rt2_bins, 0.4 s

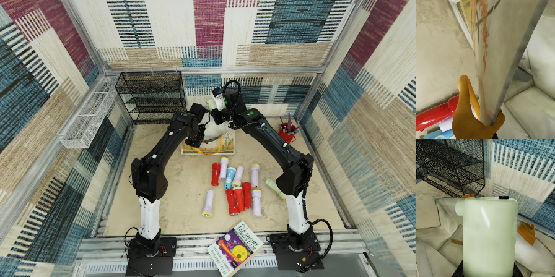R 505 13 309, 73 43 -52, 51 -86 1, 35. L 420 96 197, 32 -17 -93, 84 -41 36, 4. Camera -117 58 880, 63 -1 -78, -3 -100 -2

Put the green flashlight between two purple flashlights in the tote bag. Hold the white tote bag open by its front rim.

0 144 139 67 116 147 127 255 127 126 128 128 128 128 255
